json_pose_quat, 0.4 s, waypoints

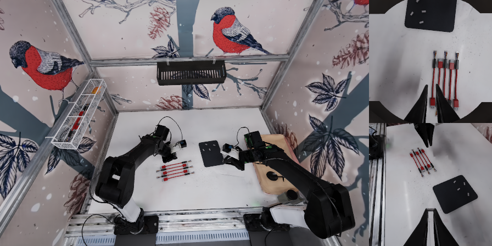R 255 -136 143, 17 68 -71, 97 -26 -1, 12. L 315 130 90, 13 -44 -89, -97 -26 -1, 16. Camera -101 73 891, 64 0 -77, -2 -100 -1
{"right": {"position": [0.255, -0.136, 0.143], "rotation": [0.235, -0.735, -0.562, -0.297], "gripper": 0.012}, "left": {"position": [0.315, 0.130, 0.090], "rotation": [0.141, 0.770, -0.592, 0.193], "gripper": 0.016}}

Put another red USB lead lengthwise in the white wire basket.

{"right": {"rotation": [0.235, -0.737, -0.560, -0.296], "gripper": 0.000}, "left": {"position": [0.315, 0.106, 0.060], "rotation": [0.163, 0.751, -0.612, 0.190], "gripper": 0.015}}
